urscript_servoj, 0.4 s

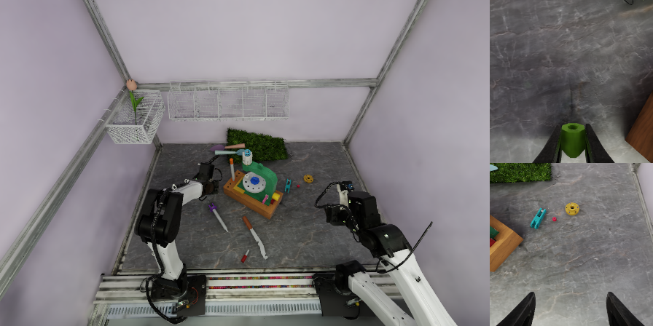R joints 15 38 45 -51 9 9, 221 -282 202, 71 -1 -70, 0 -100 1, 66. L joints -18 105 60 -12 -6 -12, 424 220 36, 53 -2 -85, -1 -100 2, 21. Camera -113 59 888, 63 -1 -78, -2 -100 0
servoj([0.2549, 0.6590, 0.7839, -0.8975, 0.1655, 0.1534]) # right
rq_move(70) # right
servoj([-0.3083, 1.8262, 1.0395, -0.2118, -0.1075, -0.2030]) # left
rq_move(197) # left

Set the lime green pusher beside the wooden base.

rq_move(69) # right
servoj([-0.3118, 1.8455, 1.0108, -0.2004, -0.1104, -0.2056]) # left
rq_move(215) # left
